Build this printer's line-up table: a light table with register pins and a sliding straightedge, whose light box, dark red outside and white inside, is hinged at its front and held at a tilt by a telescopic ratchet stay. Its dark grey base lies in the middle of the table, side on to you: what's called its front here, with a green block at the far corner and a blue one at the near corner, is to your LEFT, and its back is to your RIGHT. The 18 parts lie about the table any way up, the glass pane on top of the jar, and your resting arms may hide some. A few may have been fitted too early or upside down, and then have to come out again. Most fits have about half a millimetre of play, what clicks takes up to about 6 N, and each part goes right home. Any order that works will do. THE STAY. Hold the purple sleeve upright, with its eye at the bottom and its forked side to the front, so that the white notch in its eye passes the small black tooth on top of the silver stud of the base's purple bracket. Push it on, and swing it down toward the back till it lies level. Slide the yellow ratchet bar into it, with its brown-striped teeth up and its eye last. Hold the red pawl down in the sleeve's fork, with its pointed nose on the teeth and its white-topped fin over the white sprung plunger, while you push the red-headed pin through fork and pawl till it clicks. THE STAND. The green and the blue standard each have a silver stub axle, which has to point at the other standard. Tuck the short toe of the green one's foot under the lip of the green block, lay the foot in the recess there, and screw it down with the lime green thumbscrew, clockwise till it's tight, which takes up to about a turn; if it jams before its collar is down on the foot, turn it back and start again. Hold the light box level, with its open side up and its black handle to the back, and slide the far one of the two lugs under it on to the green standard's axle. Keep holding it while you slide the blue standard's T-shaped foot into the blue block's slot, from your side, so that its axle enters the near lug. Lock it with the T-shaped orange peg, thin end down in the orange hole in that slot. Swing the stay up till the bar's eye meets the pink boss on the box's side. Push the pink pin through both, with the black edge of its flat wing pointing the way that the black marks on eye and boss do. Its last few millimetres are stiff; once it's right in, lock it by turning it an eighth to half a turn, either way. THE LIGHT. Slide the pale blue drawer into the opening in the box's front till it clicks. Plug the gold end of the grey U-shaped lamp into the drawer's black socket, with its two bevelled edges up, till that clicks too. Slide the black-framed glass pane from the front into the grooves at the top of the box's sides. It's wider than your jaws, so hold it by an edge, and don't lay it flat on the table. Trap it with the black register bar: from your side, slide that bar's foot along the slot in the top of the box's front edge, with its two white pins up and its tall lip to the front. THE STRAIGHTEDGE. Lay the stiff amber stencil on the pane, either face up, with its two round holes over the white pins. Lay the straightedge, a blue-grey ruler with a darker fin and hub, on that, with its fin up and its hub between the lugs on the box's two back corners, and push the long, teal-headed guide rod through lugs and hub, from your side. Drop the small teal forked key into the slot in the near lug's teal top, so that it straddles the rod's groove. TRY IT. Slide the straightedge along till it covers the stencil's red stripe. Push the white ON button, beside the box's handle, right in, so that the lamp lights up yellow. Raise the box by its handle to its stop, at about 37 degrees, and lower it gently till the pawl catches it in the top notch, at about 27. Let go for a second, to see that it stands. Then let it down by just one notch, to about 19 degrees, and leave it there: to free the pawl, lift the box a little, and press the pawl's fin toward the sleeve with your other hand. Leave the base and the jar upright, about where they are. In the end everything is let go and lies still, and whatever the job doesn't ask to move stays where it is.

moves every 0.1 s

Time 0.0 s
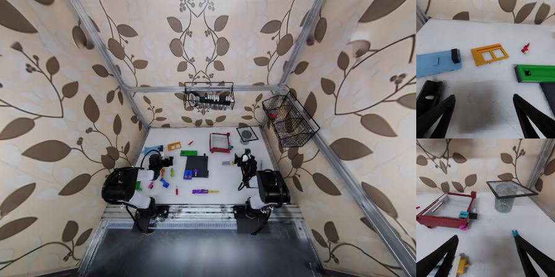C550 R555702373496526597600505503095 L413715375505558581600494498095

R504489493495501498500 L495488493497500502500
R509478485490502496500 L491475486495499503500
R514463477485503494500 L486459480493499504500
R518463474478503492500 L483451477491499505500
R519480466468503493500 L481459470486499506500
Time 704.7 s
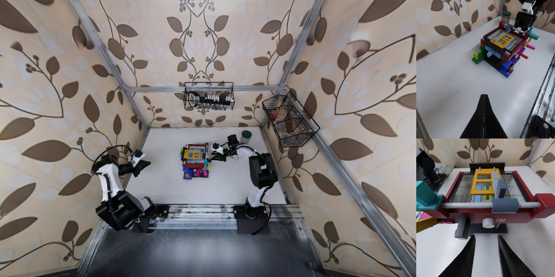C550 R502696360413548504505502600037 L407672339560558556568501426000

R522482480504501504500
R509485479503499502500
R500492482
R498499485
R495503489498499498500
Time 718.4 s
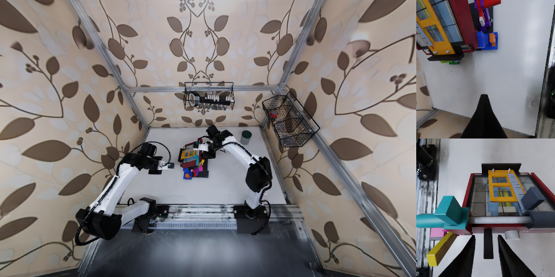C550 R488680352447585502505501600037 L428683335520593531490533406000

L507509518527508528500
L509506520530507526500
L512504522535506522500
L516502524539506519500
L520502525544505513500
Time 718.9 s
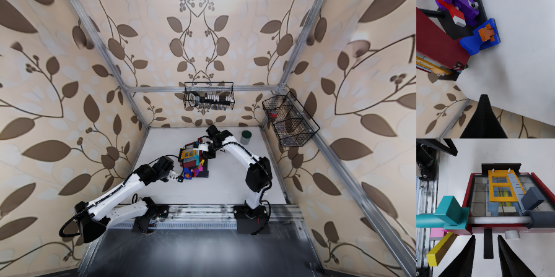C550 R488680352447585502505501600037 L436692335503583556456552426000

L524498527547504508500
L522493533543502502500
L521488538538500498500
L515482541529497495500
L512483539521497494500
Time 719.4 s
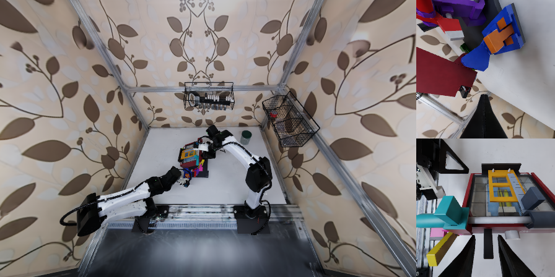C550 R488680352447585502505501600037 L443698342504558581445569453000

L507481529515497494500
L504483520512497495500
L504486511509498496500
L501490508507497497500
L499493506505497498500
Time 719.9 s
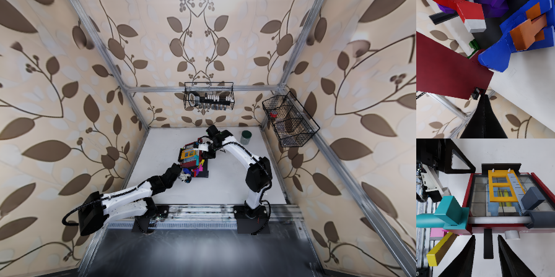C550 R488680352447585502505501600037 L444695347506552585448574458000

L498494506505497498500
L498495505504497499500
L499496504503498499500
L499497503
L499498501
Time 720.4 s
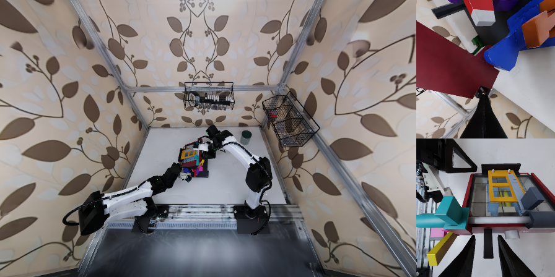C550 R488680352447585502505501600037 L444694348505548587449577460000

hold
hold
hold
L500500503
L500499506
L501499507500500500500
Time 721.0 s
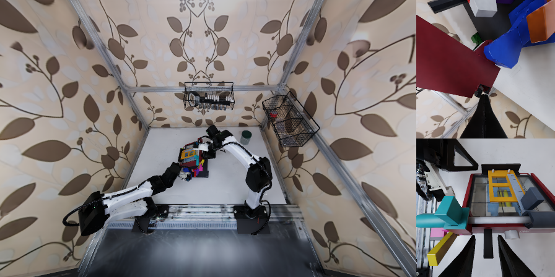C550 R488680352447585502505501600037 L443694350503548588450576460000

L504499506
L506497506501502499500
L506495506
L506494506501501497500
L506495505501501497500
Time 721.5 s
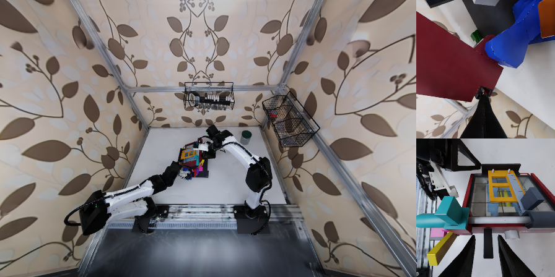C550 R488680352447585502505501600037 L442694351501547588450576460000

L507495505501501497500
L507494505501502497500
L506495504
L506495503
L507495502
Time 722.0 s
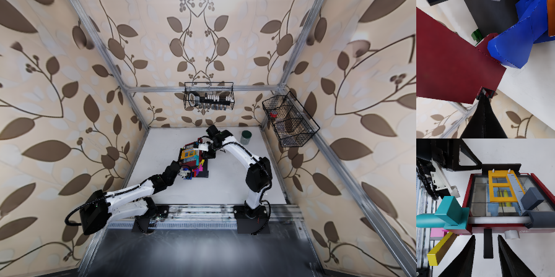C550 R488680352447585502505501600037 L442694352502547588450577460000

L507495502
L507495502
L506495502
L505495502
L505495502
L505495502
L505495502
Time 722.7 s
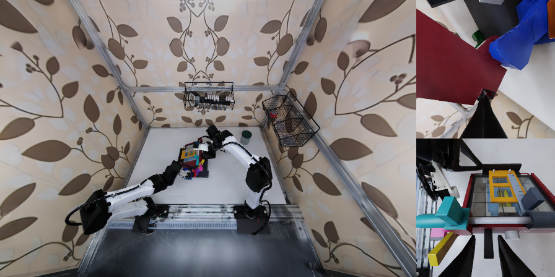C550 R488680352447585502505501600037 L443694352502547588450577460000

L505495502
L506494502
L505494502
L505494502
L505494503
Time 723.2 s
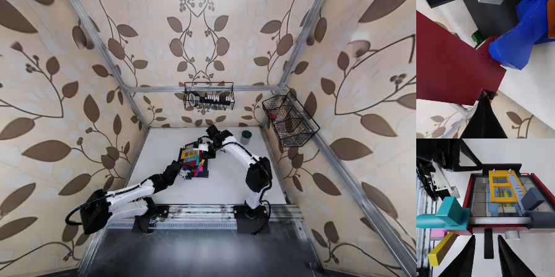C550 R488680352447585502505501600037 L443694352502548588449576460000

L505494502
L505494502
L505494502
L505494502
L505494502
L503494490501501498540
L500494477500501499540
L501479466499502497540
L502464461500503494532
L493466456495502504523
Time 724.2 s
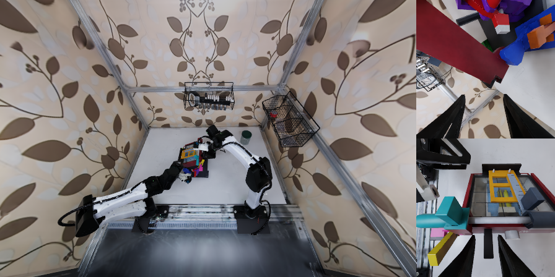C550 R488680352447585502505501600037 L448684343513546588452580465066

L486476452492502513508
L493494455489506530500
L499506461490509542500
L507518472492511552500
L510526479494512557500
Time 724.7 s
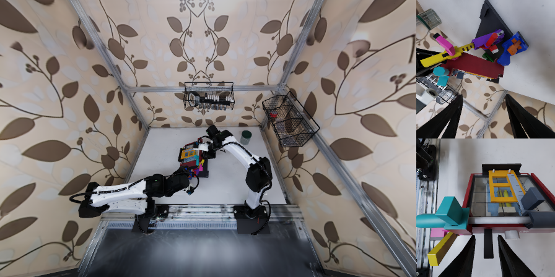C550 R488680352447585502505501600037 L460677327512560579424557468070

L510524485496514556500
L511517488498517554500
L513518493499518555500
L514522497500519557500
L505535511504514554500
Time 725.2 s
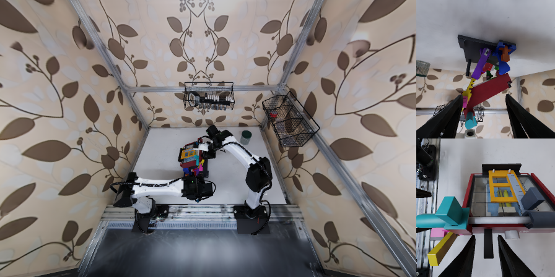C550 R488680352447585502505501600037 L475688324491565575401504485070

L496544524508510549500
L486542531511506539500
L484536534512502529500
L484518524510502520500
L485505513508503515500
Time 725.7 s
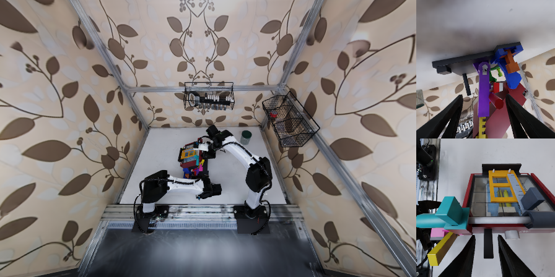C550 R488680352447585502505501600037 L477705334474554580404474487070

L486497504505503513500
L484495502504503512500
L483496501503502513500
L483496500503502513500
L484497499502502512500
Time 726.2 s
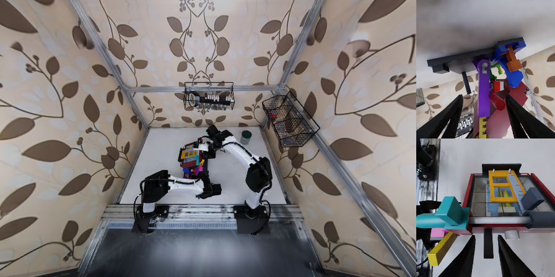C550 R488680352447585502505501600037 L476704335474550582405472487070

L486498499501501510500
L489499499500501508500
L494499499500500505500
L496500499
hold
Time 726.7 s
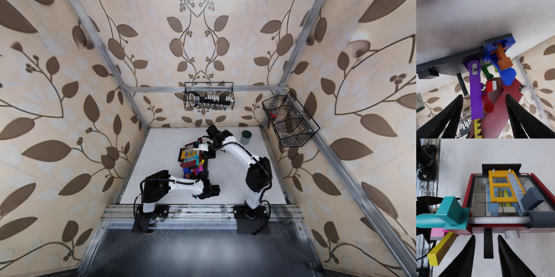C550 R488680352447585502505501600037 L473703335470547583408464488070

hold
hold
hold
hold
hold
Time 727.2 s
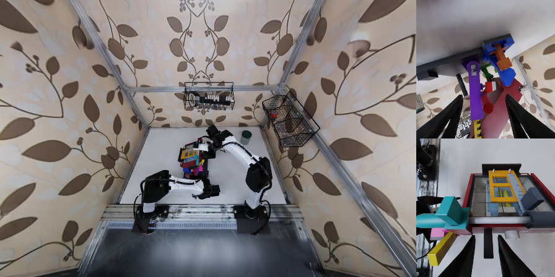C550 R488680352447585502505501600037 L472704335470547583408463488070

hold
R500500500500500500463
R500500500500500500463
R500500500500500500486
R501500500500500500489
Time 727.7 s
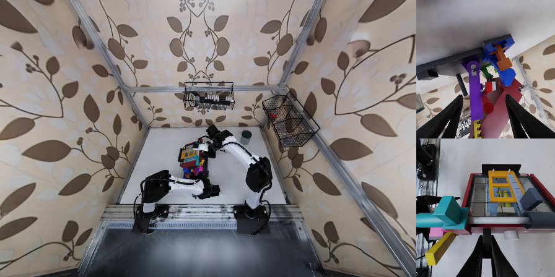C550 R488680352447585502504500600012 L472704335470547583408463487070

R500500500500500500489
R500500499500500500489
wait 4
R498497500500500497490
R495494501500500494490
R495494501500500494490
R497496501499501496490
R499498501
R499498501
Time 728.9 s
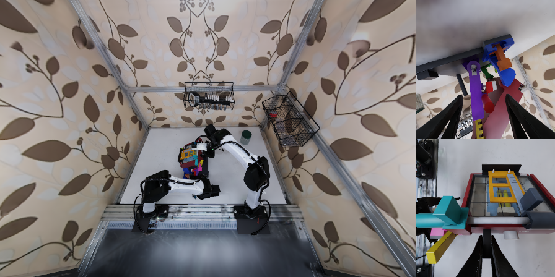C550 R487679352451587502504500600012 L472704335470547583408463487070

R499498501
R499498501
hold
hold
hold
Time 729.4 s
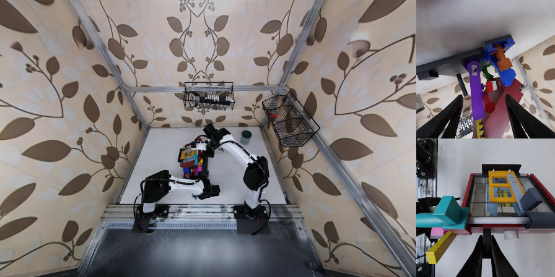C550 R486678352452588502504500600012 L473704335470547583408464487070

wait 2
L501501502
L500502504500501501500
L499504507
L497506510
L494508512
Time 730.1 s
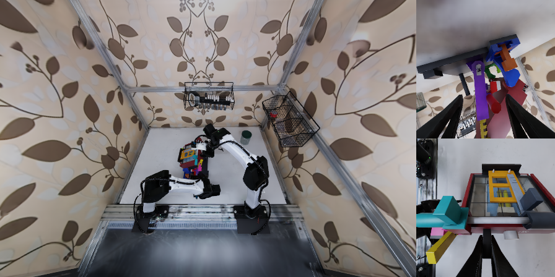C550 R486678352452588502505500600012 L474705335472548583407465489070

L491508515500500504500
L492506512501500503500
L493504511501501503500
L493504510501501503500
L492503511502500503500
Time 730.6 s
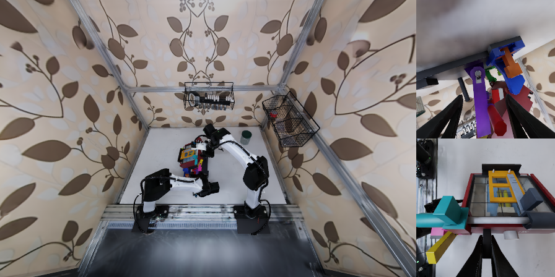C550 R486678352452588502505500600012 L473708339471549582407464489070

L492502513
L492502512502500502500
L491503512502500502500
L492501510502501502500
L494498508502501502500
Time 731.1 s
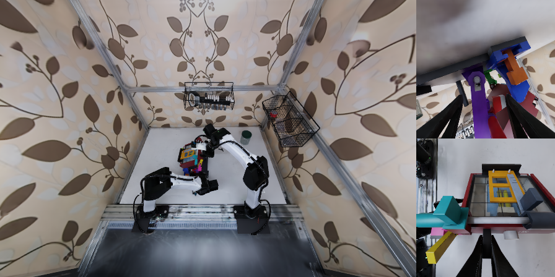C550 R486678352452588502505500600012 L472710341471549582408463489070

L495496506503500502500
L495495505
L495494505
L495494505
L495495504
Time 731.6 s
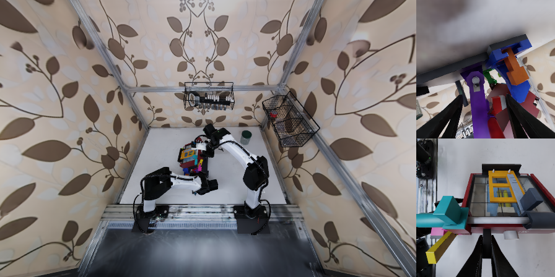C550 R486678352452588502505500600012 L471710342471548583408463489070

L496497503
L497498501
L499498500
hold
hold
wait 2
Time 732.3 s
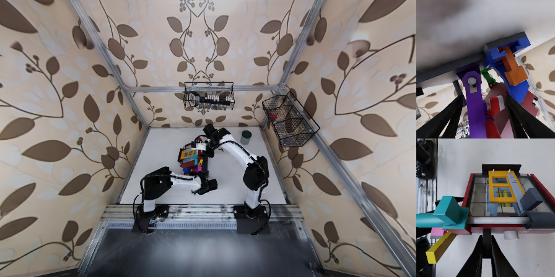C550 R486678352452588502505500600012 L470709343470546583408462488070

L503499500
L506501500
L507501500
L508503500
L507507499
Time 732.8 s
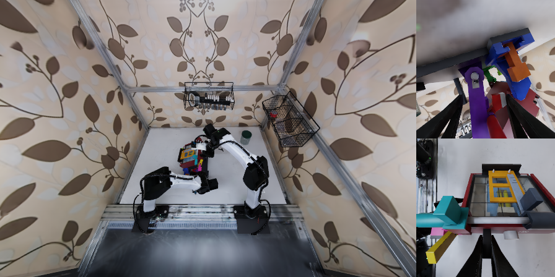C550 R486678352452588502505500600012 L472708343471546584408464488070

L506511498
L506514498
L505513499
L504510499
L504508499
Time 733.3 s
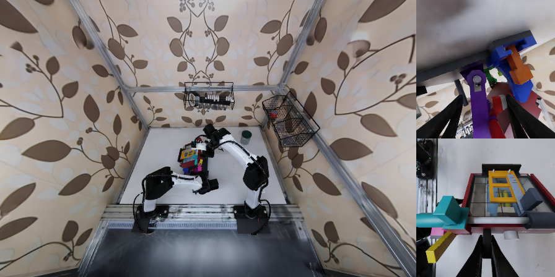C550 R486678352452588502505500600012 L472710343470546584408463488070

L504508499
L504508499
L504508499
L504507499
L503505498
L503502498
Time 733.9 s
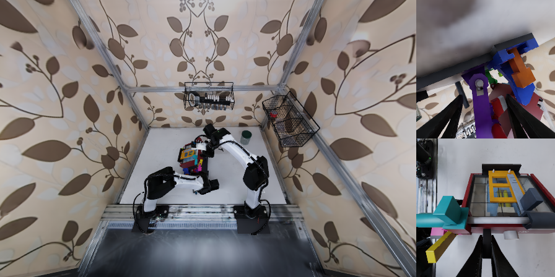C550 R486678352452588502505500600012 L472711343469546583409461487070

L503502498
L503502498
L503502498
L503502498
L503502499
L503502499
L499501499499501498494
L496500499499501498494
L495499499499501497488
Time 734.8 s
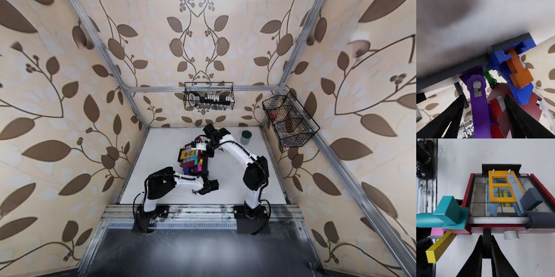C550 R486678352452588502505500600012 L471711343468544584410459487063

L494497500498500496488
L493497500498500495488
L493497501498499494488
L494498501498499495488
L495498502498499495494
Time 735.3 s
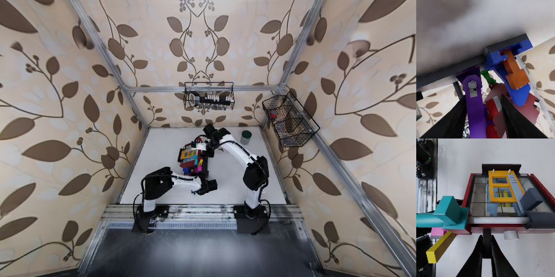C550 R486678352452588502505500600012 L470710343470545584409461488053

L496498502498499496494
L495498501498499497494
L495498502498499497504
L495498502498499497500
L496498501499499497500
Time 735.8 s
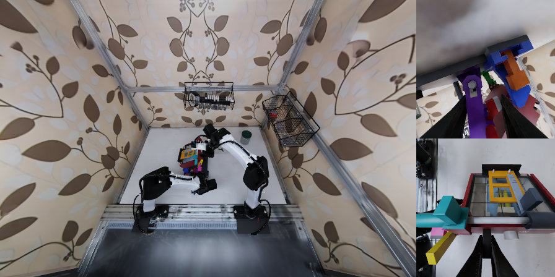C550 R486678352452588502505500600012 L470711343471547583408464489053

L497498500
L497498501
L498498501
L498498500
L498498500
L498498500
L498498500
L498498500
L498498500
L498499500
L498498500
L498499500
L498499500
L498499500
L498499501
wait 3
L498499500
L497498500
L497498500
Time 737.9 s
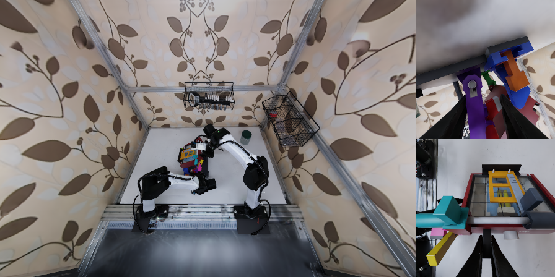C550 R486678352452588502505500600012 L470711343472548583407466489053

L497498500
L498498500
L498498500
L498498500
L498498500
L498499500
L498498500
R502502500500499502490 L498498500500500504500
R504505500501499504490 L499498500500500505500
R505507500501499506490 L499498500500500507500
R505508499501499507490 L499498500500500509500
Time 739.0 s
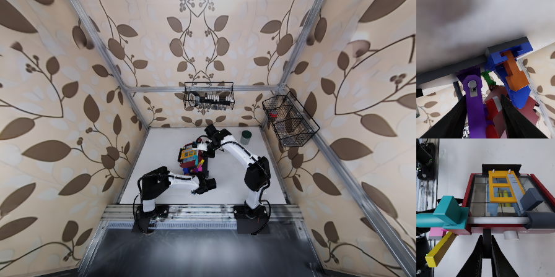C550 R487679352449586502505500600012 L470711343471549583407465489053

R504506500501499505490 L498498501501500508500
R504506500501499505490 L498498501502500508500
R504507499501499505490 L498498501502500508500
R504506499501499505490 L498498501502500508500
R502504500501499503490 L497498501503500507500
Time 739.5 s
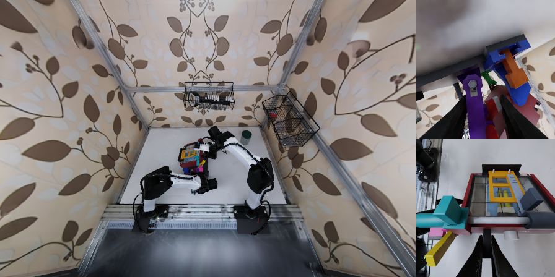C550 R488681352444583502505501600012 L470710343469549582409461489053

R501503499 L497498501503500506500
R501502499 L497498501503500505500
R501502499 L497498501503500505500
R501502499 L497498501503500505500
R501502499 L497498501503500505500
